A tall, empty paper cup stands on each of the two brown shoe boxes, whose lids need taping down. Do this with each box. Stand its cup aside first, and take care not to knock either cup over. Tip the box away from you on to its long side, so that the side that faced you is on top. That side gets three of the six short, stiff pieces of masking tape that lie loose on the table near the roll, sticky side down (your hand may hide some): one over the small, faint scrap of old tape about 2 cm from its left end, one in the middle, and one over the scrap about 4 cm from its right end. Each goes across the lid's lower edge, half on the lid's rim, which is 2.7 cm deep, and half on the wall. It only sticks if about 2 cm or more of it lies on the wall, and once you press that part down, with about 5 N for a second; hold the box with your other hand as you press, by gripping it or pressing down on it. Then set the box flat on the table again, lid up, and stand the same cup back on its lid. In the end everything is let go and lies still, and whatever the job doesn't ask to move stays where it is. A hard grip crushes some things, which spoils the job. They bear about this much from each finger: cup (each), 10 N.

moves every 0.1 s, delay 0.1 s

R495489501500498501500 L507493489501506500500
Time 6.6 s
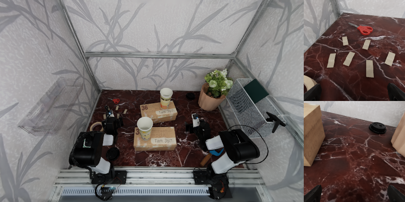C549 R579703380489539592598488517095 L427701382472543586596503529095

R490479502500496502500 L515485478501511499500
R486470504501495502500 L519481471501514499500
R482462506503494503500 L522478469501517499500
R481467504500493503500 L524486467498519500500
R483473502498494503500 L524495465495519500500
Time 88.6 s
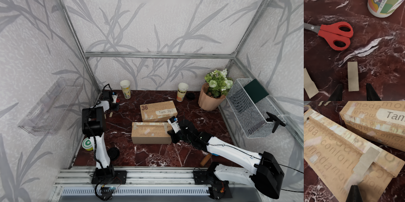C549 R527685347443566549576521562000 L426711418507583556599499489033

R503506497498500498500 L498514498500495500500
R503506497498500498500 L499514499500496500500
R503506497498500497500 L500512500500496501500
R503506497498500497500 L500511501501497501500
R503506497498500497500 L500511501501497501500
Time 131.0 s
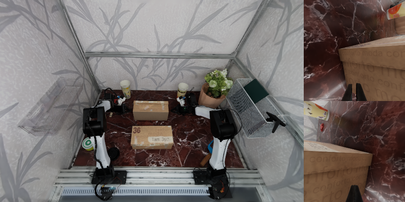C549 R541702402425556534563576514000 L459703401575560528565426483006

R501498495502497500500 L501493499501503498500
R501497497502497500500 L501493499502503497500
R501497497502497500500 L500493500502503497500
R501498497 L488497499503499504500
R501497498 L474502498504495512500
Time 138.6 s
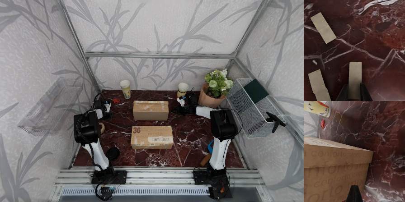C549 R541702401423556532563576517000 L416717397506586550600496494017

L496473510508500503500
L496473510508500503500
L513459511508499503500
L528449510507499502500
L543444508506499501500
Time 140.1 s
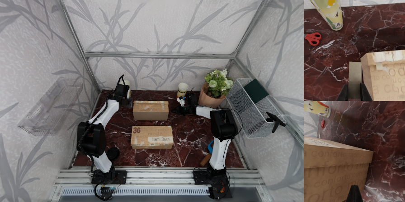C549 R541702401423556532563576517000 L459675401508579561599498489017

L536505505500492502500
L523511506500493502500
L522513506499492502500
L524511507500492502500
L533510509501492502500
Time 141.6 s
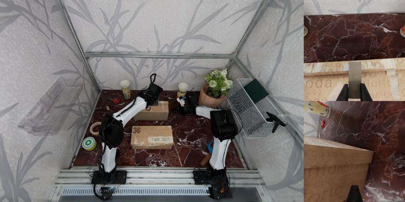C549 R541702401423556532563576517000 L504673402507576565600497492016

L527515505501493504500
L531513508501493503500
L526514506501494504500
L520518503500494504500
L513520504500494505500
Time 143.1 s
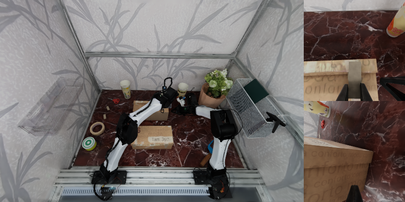C549 R541702401423556532563576517000 L523678402505576565600498495016

L499515505502496503500
L499515505502496503500
L498515504502496503500
L499515504501496503500
L499515503501497503500
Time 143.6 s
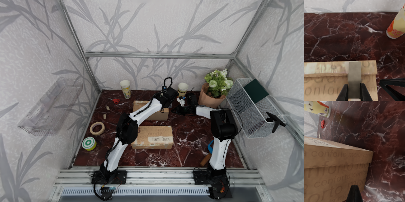C549 R541702401423556532563576517000 L523679402504574567600498496016

L499512503500498502500
L499508502
L499503501
hold
hold
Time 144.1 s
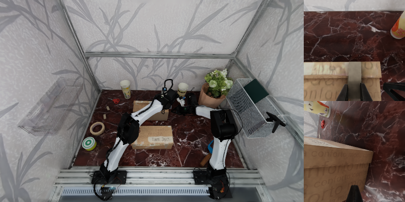C549 R541702401423556532563576517000 L523682403501574567600500498016

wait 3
L500502498
L499505497
L500506497
L501503498
L501500498
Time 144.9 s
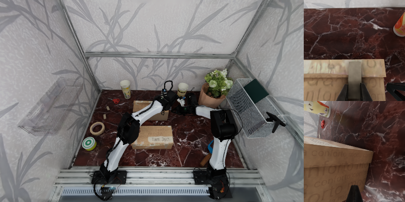C549 R541702401423556532563576517000 L522685403500575567600501498016

L501500498
L501502497
L500503497
L500503497
L500503496
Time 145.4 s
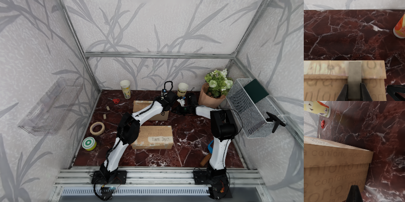C549 R541702401423556532563576517000 L523685403500573568600501499016

L500503496
L500503496498502500500
L500504496498502500500
L500503496497502500500
L500504495497502500500
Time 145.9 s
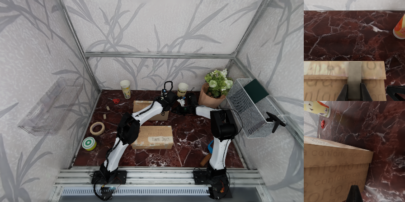C549 R541702401423556532563576517000 L523685403500573569600500499016

L500503496497502500500
L500504495497502500500
L500503496497502500500
L500503496
L500503496
L501503496
L500502497
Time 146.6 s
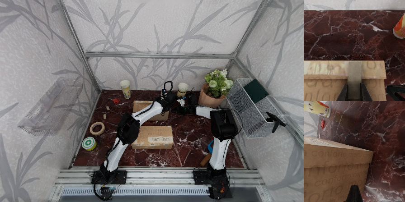C549 R541702401423556532563576517000 L523686403500573569600500499016

L500502497
L500502498
L501502498
L501501498499501500514
L501501499499501500513
L500501499499500501508
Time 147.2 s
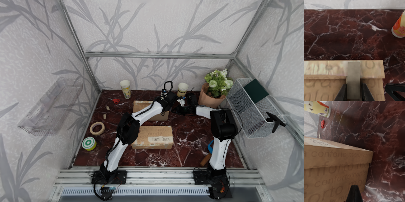C549 R541702401423556532563576517000 L524686403503573568600499498024

L496502499
L496501499
L495501500
L498487505504498499511
L501473509508498496511
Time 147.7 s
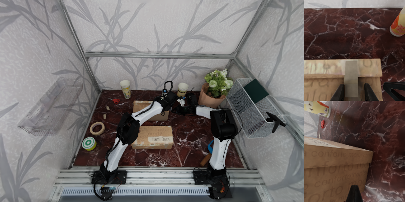C549 R541702401423556532563576517000 L524686402503574567600499497031

L502469511510498495507
L503469511510498495500
L503470511510497495500
L502471510509497496500
L502470510509497495500
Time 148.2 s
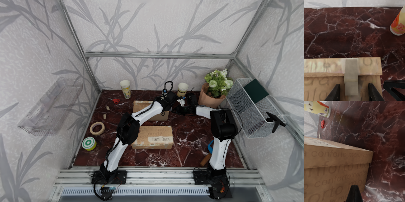C549 R541702401423556532563576517000 L524686402503575567600499497039

L503470511510498495500
L504470513511498494500
L490469514510496494500
L475469514508495494500
L460471512505494495500
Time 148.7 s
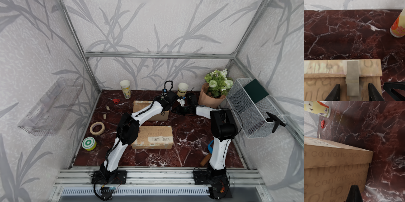C549 R541702401423556532563576517000 L523683403502573568600499498039

L463480511504494497500
L465487509502495498500
L467493506500497498500
L461495505499497499500
L468492505
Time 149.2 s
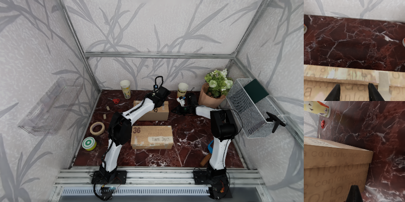C549 R541702401423556532563576517000 L507677406497572570600497507039

R502492500503499497500 L467489506500498497500
R505484500505499494500 L468490505500498497500
R507476500507498492500 L463493504499498497500
R506474500507498493500 L470494503
R506467500508497493500 L469495503499499498495
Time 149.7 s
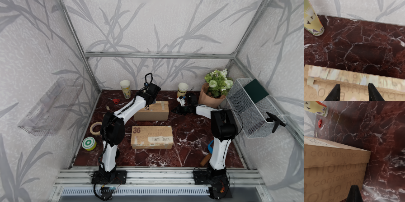C549 R542701401426559533566573519000 L491674408493573568599497514039

R507466499508497492500 L469495503499499498494
R508466498508497491500 L463496503498498498500
R507472496507497492500 L469496503
R506473496507497492500 L468499502498499498500
R506473496507497491500 L468503500498499498500
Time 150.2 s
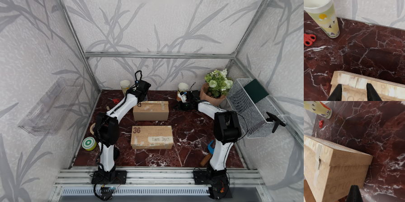C549 R544691403430562536571565527000 L477672411489574566598497520035

R506470496508497490500 L463506501497499498500
R504468496509496489500 L458509503498497498500
R502468496510496489500 L460512504498497498500
R500470496509496489500 L462515504499498498500
R496476495509496489500 L466517506500498497500
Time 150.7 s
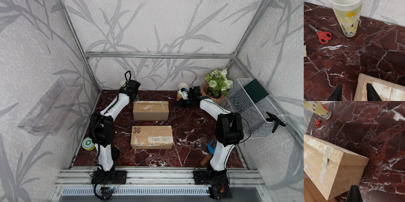C549 R546684404436566539577554534000 L460676411484578561596499527035

R494478495509496489500 L466518507501498497500
R493479495509496489500 L467519508501498497500
R495481496507497492500 L479513508502500497500
R494481497508498492500 L479515508502500498500
R492483498508498492500 L477520508501500498500
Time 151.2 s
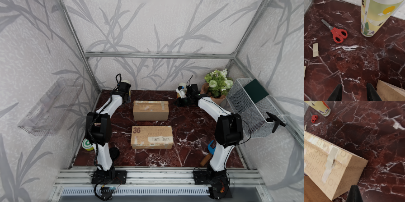C549 R544680404443571542581542541000 L445684412480579557594499533035

R487483498509497491500 L470527508500498498500
R489482498508497493500 L474524508
R488485499509497492500 L475529508500499498500
R488488500509498491500 L475534508498499498500
R483490500509498490500 L470540508497498498500
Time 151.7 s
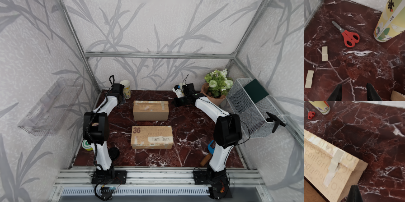C549 R540679404448573545583531546000 L434688413478579557592499538035

R485488501508498493500 L475535507498499498500
R485491503509498493500 L475534507498499498500
R485496505509498492500 L475533507499499498500
R482499506509498491500 L471535509499498498500
R481499505508498493500 L475532507
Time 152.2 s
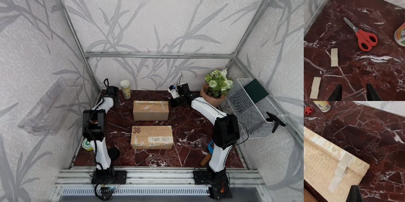C549 R533678403454574549584519551000 L422697414475581553590500543035

R483501507507499493500 L479530506498499498500
R488503507506500494500 L484526506
R488502508506500495500 L485524507499501498500
R489501506506499495500 L486521507500500498500
R490500506505499496500 L488518508
